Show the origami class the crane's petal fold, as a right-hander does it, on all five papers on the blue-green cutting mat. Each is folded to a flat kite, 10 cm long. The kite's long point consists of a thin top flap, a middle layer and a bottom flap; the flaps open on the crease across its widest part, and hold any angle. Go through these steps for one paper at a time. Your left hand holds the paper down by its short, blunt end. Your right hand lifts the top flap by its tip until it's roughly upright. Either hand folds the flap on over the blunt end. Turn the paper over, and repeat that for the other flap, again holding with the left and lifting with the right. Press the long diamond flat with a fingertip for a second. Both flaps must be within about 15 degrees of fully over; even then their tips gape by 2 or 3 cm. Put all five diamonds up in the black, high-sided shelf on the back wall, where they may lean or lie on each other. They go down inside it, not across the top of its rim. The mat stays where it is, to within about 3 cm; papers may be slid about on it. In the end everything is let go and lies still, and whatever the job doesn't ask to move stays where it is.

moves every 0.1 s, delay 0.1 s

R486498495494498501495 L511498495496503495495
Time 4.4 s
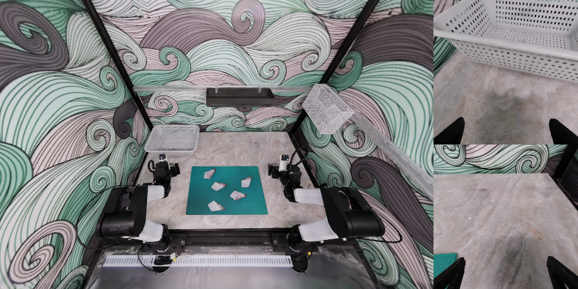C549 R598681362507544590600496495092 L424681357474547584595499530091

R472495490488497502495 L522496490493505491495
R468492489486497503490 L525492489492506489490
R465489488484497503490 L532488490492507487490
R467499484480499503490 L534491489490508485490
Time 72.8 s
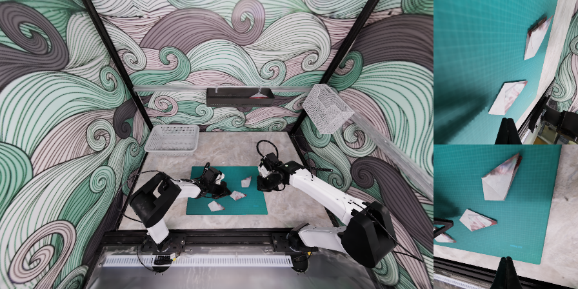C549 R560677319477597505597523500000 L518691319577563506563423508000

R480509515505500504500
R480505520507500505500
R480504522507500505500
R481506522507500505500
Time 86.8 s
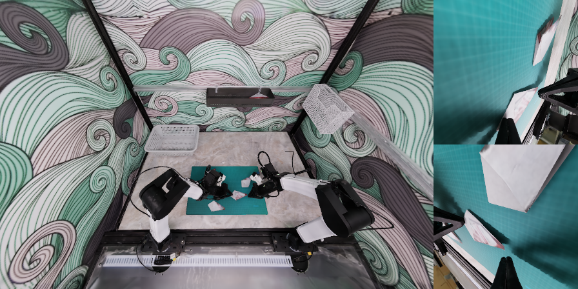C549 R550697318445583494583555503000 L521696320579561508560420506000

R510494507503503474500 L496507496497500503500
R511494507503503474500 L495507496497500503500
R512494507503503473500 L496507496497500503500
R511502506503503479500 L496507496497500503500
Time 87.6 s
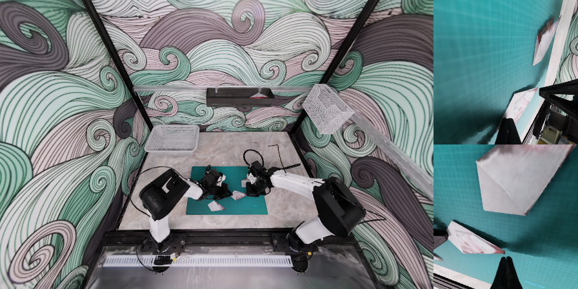C549 R550696319474596496596526503000 L521696320579561508560420506000

R506508504502501496500 L495507496497500503500
R505508504502501496500 L496507496497500503500
R505509505502501496500 L496507496497500503500
R504507504503501496500 L495507496497500503500
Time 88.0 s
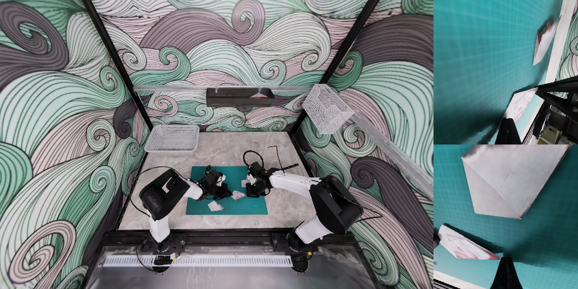C549 R551698319475597495597526503000 L521696320579561508560421506000

R503505504503500496500 L496507496497500503500
R500505504503500496500 L496507496497500503500
R496504503502500496500 L496507496497500503500
R494504503502500497500 L496507496497500503500
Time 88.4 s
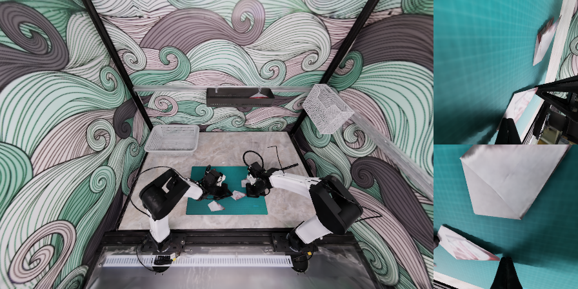C549 R551698319475597496597525502000 L521696320579561508560421506000

R491504504502500497500 L496507496497500503500
R491502504 L496507496497500503500
R491500504 L496507496497500503500
R491498504 L496507496497500503500
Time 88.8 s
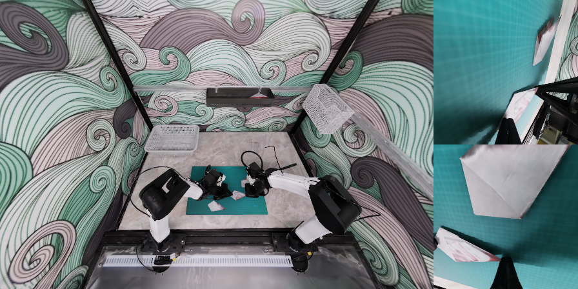C549 R550698319479598496598521501000 L521696320579561508560421506000

R490496504 L496507496497500503500
R490495504 L496507496497500503500
R489493504 L496507496497500503500
R488487504502498502500 L496507496497500503500
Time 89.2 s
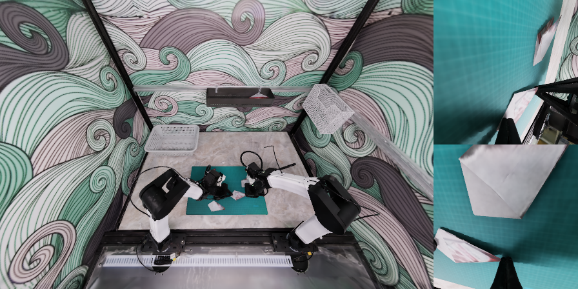C549 R550698319480598497598520501000 L521696320579561508560421506000

R487481504502498502500 L496507496497500503500
R487477504502498503500 L496507496497500503500
R486475506503498504500 L496507496498500503500
R493478506503499511500 L496507496498500503500
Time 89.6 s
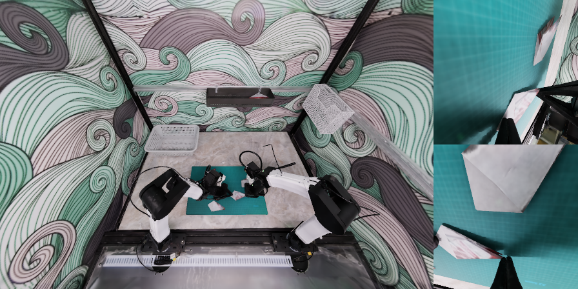C549 R550696318482598495598518501000 L521696320579561508560421506000

R498481506504499519500 L496507497498500503500
R504484505504498525500 L496507496498500503500
R509489504504498526500 L496507496498500503500
R507494504504497525500 L496507496498500503500
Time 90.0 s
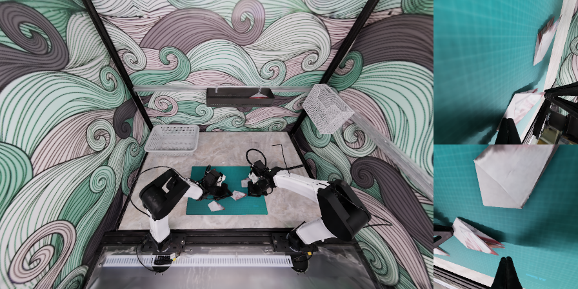C549 R552694318467594495594533498000 L521696320579561508560421506000

R502497504505495524500 L496507496498500503500
R498498506506495523500 L496507496498500503500
R497497507507495521500 L496507496498500503500
R497497506506496517500 L496507496498500503500
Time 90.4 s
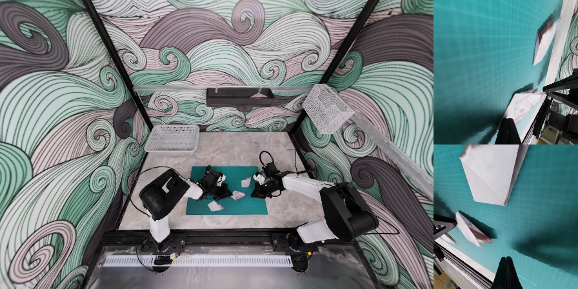C549 R554696317447585495585553496000 L521696320579561508560421506000

R494498505505496511500 L496507496498500503500
R491499504504496507500 L496507496498500503500
R490500504504497504500 L496507496498500503500
R493501503503498502500 L496507496498500503500
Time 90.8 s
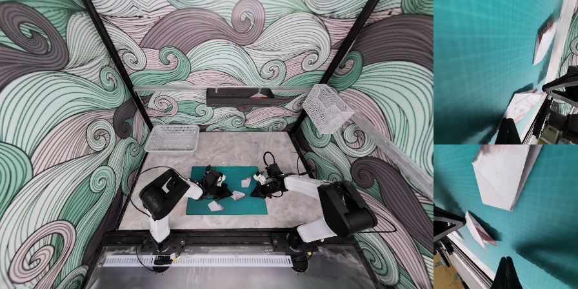C549 R553696319438578496579562499000 L521696320579561508560421506000

R495500501 L496507496498500503500
R497499501 L496507496498500503500
L496507496498500503500
L496507496498500503500
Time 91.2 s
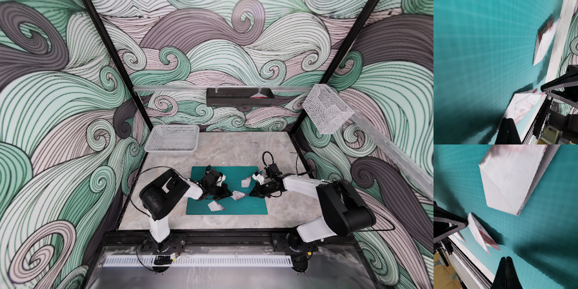C549 R552697319437578497578563501000 L521696320579561508560421506000

L496507496498500503500
L496507497498500503500
L496507496498500503500
L496507496498500503500
R495502500 L496507496498500503500
R490504500 L496507496498500503500
R489504500 L496507496498500503500
R491503502 L496507496498500503500
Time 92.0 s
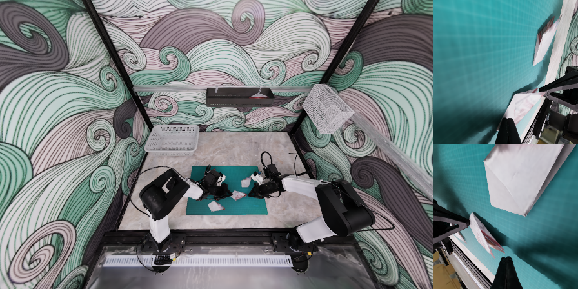C549 R550697318437577496577563502000 L521696320579561508560421506000

R494501504 L496507496498500503500
R496500504 L496507496498500503500
R496497503 L496507497498500503500
R497494504 L496507496498500503500
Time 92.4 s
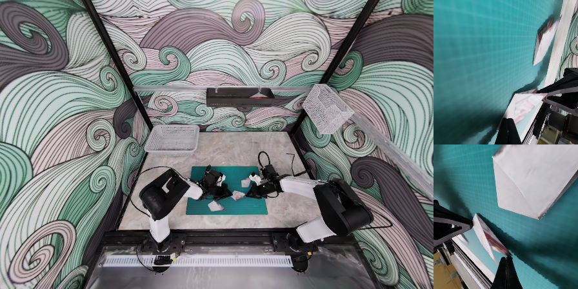C549 R547697318436577496577564502000 L521696320579561508560421506000

R495486504 L496507496498500503500
R494478505 L496507496498500503500
R488473507 L496507496498500503500
R484471508503501499500 L496507496498500503500
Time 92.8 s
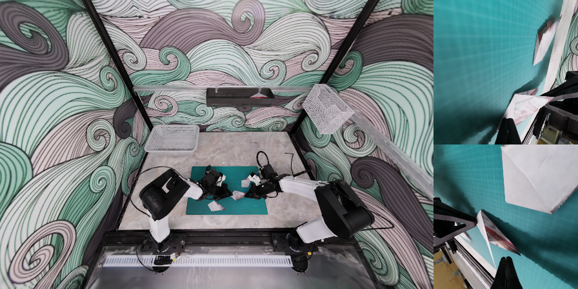C549 R545695317436577494577564501000 L521696320579561508560421506000

R478475506502502498500 L496507496498500503500
R474478506501502497500 L496507496498500503500
R469483506502503497500 L496507496498500503500
R465488509503504498500 L496507496498500503500
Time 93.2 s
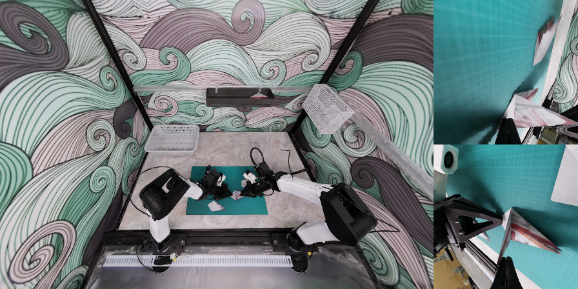C549 R537688316436577492577564503000 L521696320579561508560421506000

R466498510503505498500 L496507496498500503500
R468506513503506498500 L496507496498500503500
R480506516503506498500 L496507496498500503500
R489501519505506499500 L496507497498500503500
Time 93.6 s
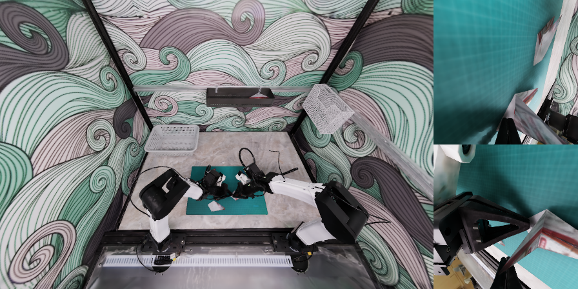C549 R526689313437577490578563502000 L521696320579561508560421506000

R510500520506505500500 L496507496498500503500
R525503520507504500500 L496507496498500503500
R532505520507504500500 L496507496498500503500
R532515519508503498500 L496507496498500503500
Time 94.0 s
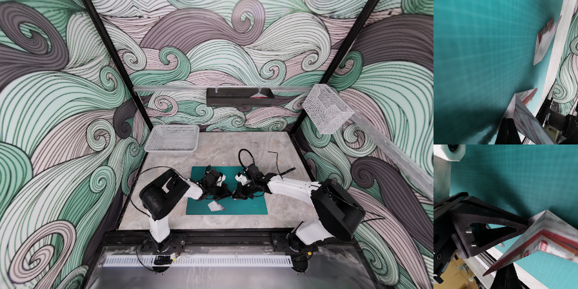C549 R528690313436576489577564498000 L521696320579561508560421506000

R525523517509501498500 L495507496497500503500
R515523514509500498500 L495507496497500503500
R508523510507499498500 L495507496497500503500
R504516511507499499500 L495507496497500503500
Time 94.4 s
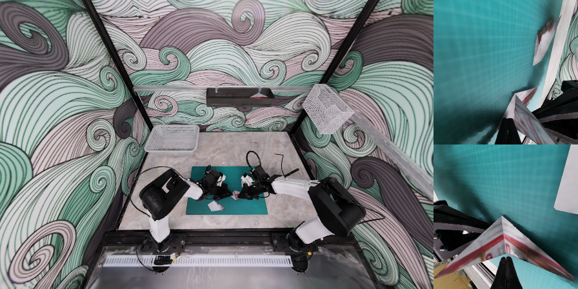C549 R535697315437577492577563498000 L521696320579561508560420506000

R502511513507500499500 L495507496497500503500
R503508512506501498500 L496500497497500503500
R505508509505501497500 L497492497497500503500
R506508508504501497500 L498485498497500503500
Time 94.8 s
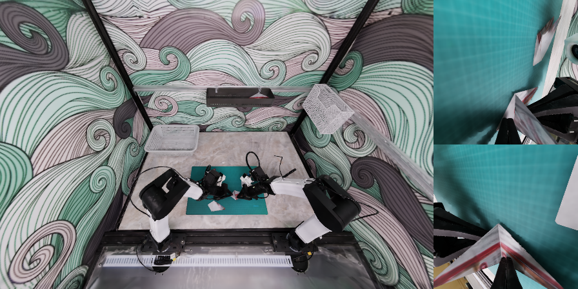C549 R534698316435576493576565500000 L521696320579561508561421506000

R507507507503501496500 L500479499
R507507507503501496500 L494471500
R507507507503502496500 L490464503
R506507506503502496500 L488459505504500496500
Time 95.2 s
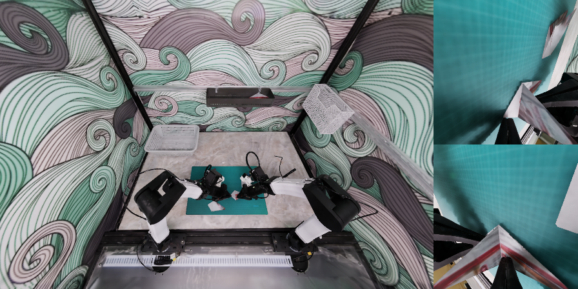C549 R534699317435576494576565502000 L518695317574567504567426512000

R506506505502502497500 L495461509506501493500
R506506505502502497500 L498463510506501493540
R506506505501502497500 L501465510506502492540
R505506503501502496500 L503462510507502491531
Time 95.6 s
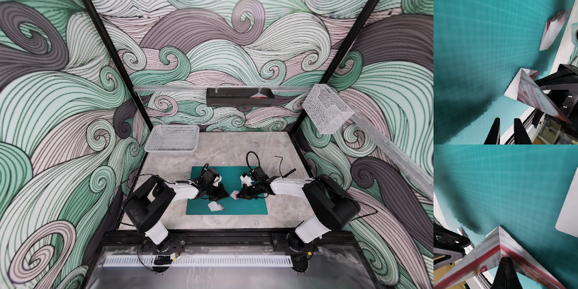C549 R534699317435575494575566502000 L513691315571570503569429514027

R505506503501502496500 L506458513508502490507
R505506503501502496500 L508459513508502490500
R506506503501502496500 L508459514508502490500
R506506503501502496500 L509458516509502489500
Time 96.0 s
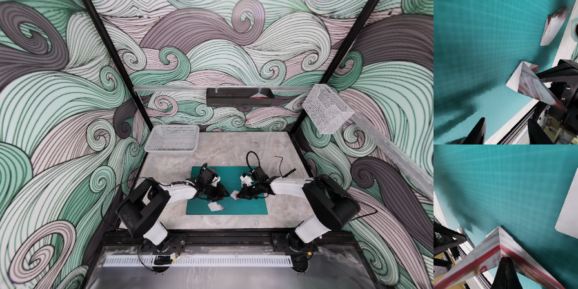C549 R534699317434575494575566503000 L511689314570571502570430515045

R505506503501502496500 L510456517509502489500
R505506503501502496500 L511458517509502488500
R505506503501502496500 L512461516509502488500
R505506503501502496500 L512464516509502488500
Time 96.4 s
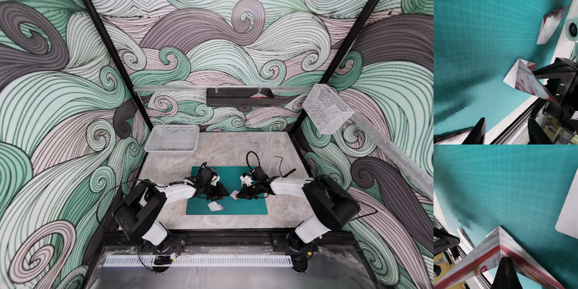C549 R534699317434575494575566503000 L511686314570571502570430515045

R506506503501502496500 L512465516509502489500
R506506503501502496500 L512465516510502489500
R505506503501502496500 L512465517510502488500
R505506503501502496500 L511468515509501489500
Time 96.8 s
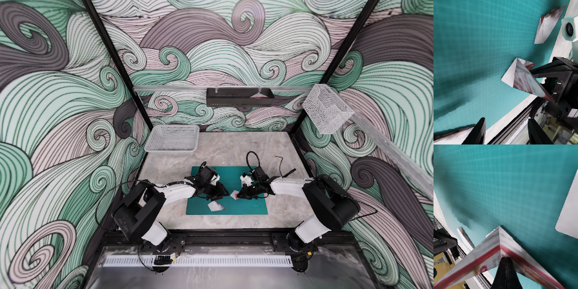C549 R534699317434575494575566503000 L511684314572570502569429514045

R505505503500502496500 L509478511507501492500
R506506503500502496500 L506490505504501496500
R505505503501502496500 L503497502
R505506503500502496500
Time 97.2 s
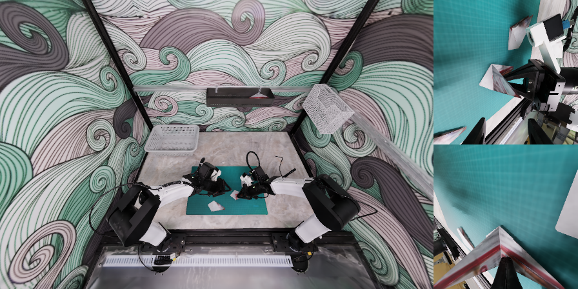C549 R534699317434575494575566503000 L513678318577564506563423508045

R505506503500502496500
R505505503500502496500
R505505503500502496500
R505506503500502496500 L510507500
R505505503500502496500 L520513500
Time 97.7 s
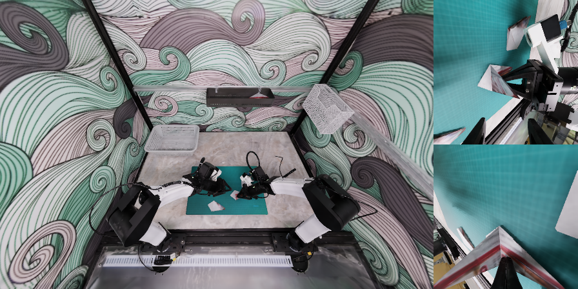C549 R534699317434575494575566503000 L514678318577563506563422508045

R505506503500502496500 L527520502
R506506503500502496500 L531525501
R505506503500502496500 L511523502499496499500
R505505503500502496500 L492519504500495496500
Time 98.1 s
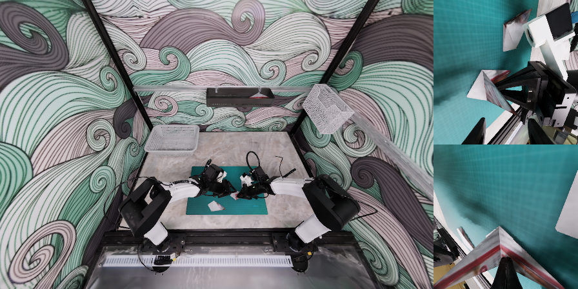C549 R534699317434575494575566503000 L521682317578563504563422506045

R505505503500502496500 L479522503500495494495
R505505503500502496500 L474528501498496493495
R505505503500502496500 L482525499498498494490
R505506503500502496500 L490523497498499495490
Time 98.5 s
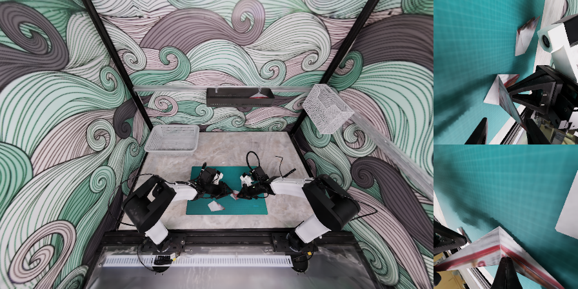C549 R534699317434575494575566503000 L516688318581558508558419508039

R505506503500502496500 L496520496499500495490
R505505503500502496500 L496519497499500496490
R507502503500502496500 L497511497499500490490
R508498504500502496500 L499500497498499485490
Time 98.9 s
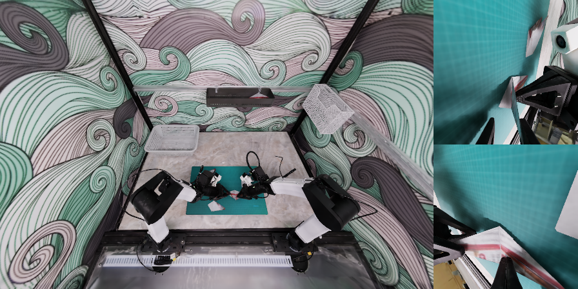C549 R534699317434575494575566503000 L515693318584554509553416507024

R509494505500502496500 L502491497498500480491
R510490505500502496500 L505484498499500477494
R508490503500502497500 L504486498499500482500
R505491501 L502490497499500489500
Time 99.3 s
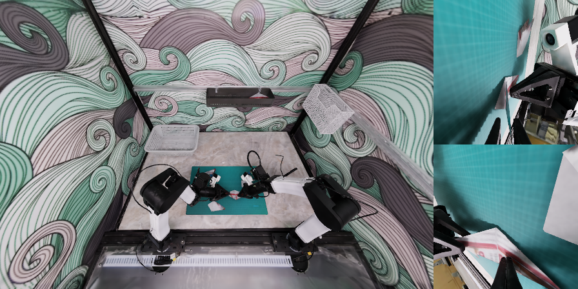C549 R536699319436577495577564502000 L516693319592539509538408507013

R502491500 L500492497499500494495
R500491500 L498498497498500497495
R499491500 L497503496497500499495
R499491500 L497503496498500499495
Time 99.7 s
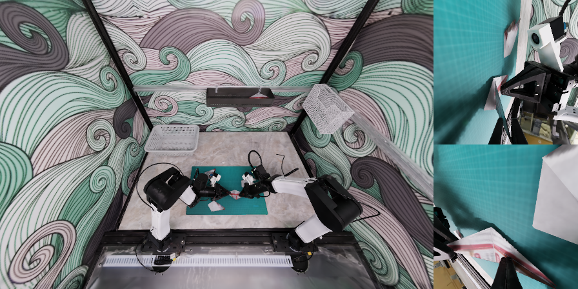C549 R538698319437578496578563501000 L517690319594532509532405507008

R498492500 L498501497499500499495
R498495500 L501496499
R497497500 L502495500
R497498500 L502496500
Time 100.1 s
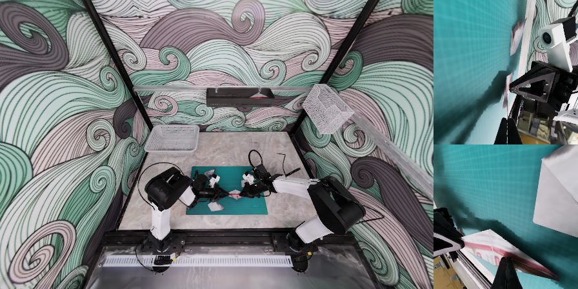C549 R538697319438578496578562501000 L516692318594533509532406510001

R498498500 L502497500
R511491501 L501493500
R524484502 L500490500
R530482501 L500489500
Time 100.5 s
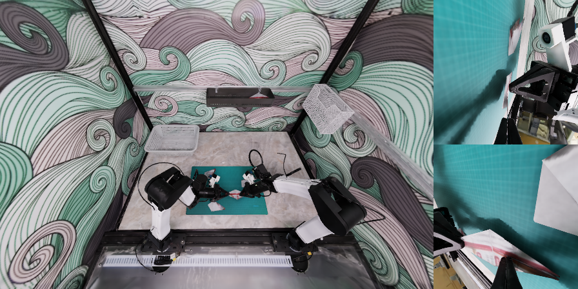C549 R539696319438578497578562501000 L516691318594532509531405509001

R535481499 L498484507503496501500
R535481495499496502500 L495482515505491502500
R536483492499495502500 L493482519506488503500
R522489503498491498500 L491488531508485504500
